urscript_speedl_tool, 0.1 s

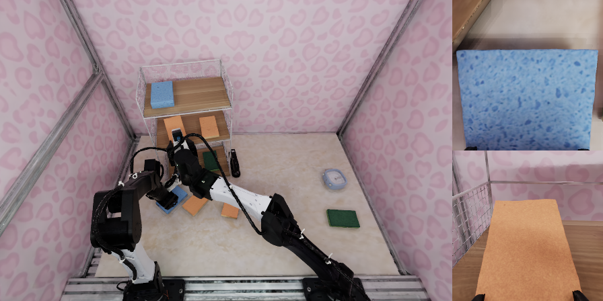R -185 623 570, -33 5 94, 94 -1 33, 54. L -250 870 451, 17 96 20, 77 -1 -64, 62. Camera 894, -1 77 64, 100 1 0

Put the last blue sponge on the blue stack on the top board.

speedl(in_tool([0.010, 0.001, -0.001, -0.01, 0.04, 0.00]), a=5) # right
rq_move(216) # right
speedl(in_tool([0.003, 0.003, -0.001, 0.00, 0.00, 0.00]), a=5) # left
rq_move(198) # left
